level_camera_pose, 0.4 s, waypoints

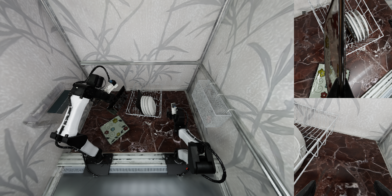R 227 747 489, -2 33 94, 98 -20 9, 85. L -232 541 445, 42 81 40, 82 -16 -55, 7. Camera 905, -1 77 64, 100 1 0
R557687372498533594598480509085 L442635361542581540582484445007

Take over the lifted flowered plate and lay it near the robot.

R554677366481534592589466531071 L439638362523585546577513437000
